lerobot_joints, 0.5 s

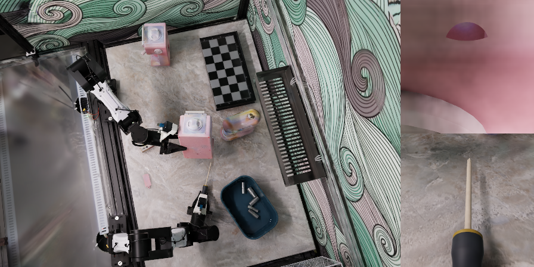R joints -2 120 43 27 -64 -46, 366 -165 24, 32 88 -34, 94 -34 -1, 24. L joints -56 90 34 44 -42 -25, 315 32 189, 96 -24 -15, -19 -94 29, 46. Camera 343 -236 1417, 3 23 -97, 99 -13 0
{"right_j1.pos": -2.1, "right_j2.pos": 120.4, "right_j3.pos": 43.1, "right_j4.pos": 26.8, "right_j5.pos": -63.6, "right_j6.pos": -46.1, "right_grip.pos": 26, "left_j1.pos": -55.8, "left_j2.pos": 90.2, "left_j3.pos": 33.7, "left_j4.pos": 44.4, "left_j5.pos": -41.5, "left_j6.pos": -25.1, "left_grip.pos": 50}

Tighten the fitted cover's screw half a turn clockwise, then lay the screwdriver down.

{"right_j1.pos": -2.5, "right_j2.pos": 122.9, "right_j3.pos": 42.9, "right_j4.pos": 28.6, "right_j5.pos": -63.6, "right_j6.pos": -46.5, "right_grip.pos": 0, "left_j1.pos": -59.6, "left_j2.pos": 105.8, "left_j3.pos": 44.4, "left_j4.pos": 43.7, "left_j5.pos": -59.4, "left_j6.pos": -21.3, "left_grip.pos": 2}
